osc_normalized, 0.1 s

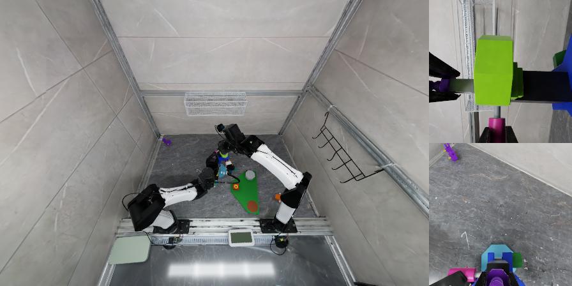R 361 21 323, 60 40 -69, 56 -83 0, 19. L 330 58 270, 98 -18 1, 1 0 -100, 13. Camera -122 65 910, 65 -1 -76, -1 -100 0

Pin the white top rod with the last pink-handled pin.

[0.000, 0.000, 0.000, 0.000, 0.000, 0.000, 1.00, 0.005, -0.011, 0.001, 0.000, 0.000, 0.000, 1.00]
